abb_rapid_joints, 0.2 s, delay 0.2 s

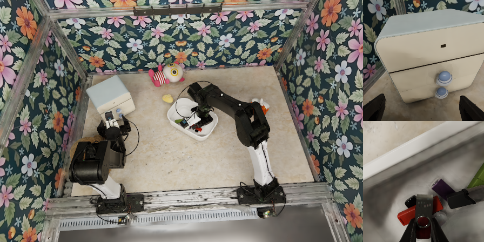R joints 31 126 101 -63 -8 -87, 355 -64 37, -7 13 -99, 88 47 0, 16. L joints -1 93 14 65 -18 -1, 371 351 101, 93 29 -23, 28 -96 -8, 92. Camera -151 41 994, 49 -2 -87, -6 -100 -1
T_ROB_R: MoveAbsJ [31.4,125.5,101.0,-63.0,-8.3,-86.7], vmax, fine, tool0;
T_ROB_R: g_MoveTo 16.5;
T_ROB_L: MoveAbsJ [-0.5,93.1,14.4,65.4,-18.0,-0.9], vmax, fine, tool0;
T_ROB_L: g_MoveTo 91.6;

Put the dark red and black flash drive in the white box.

T_ROB_R: MoveAbsJ [31.3,125.5,100.7,-63.0,-8.6,-86.6], vmax, fine, tool0;
T_ROB_R: g_MoveTo 0.0;
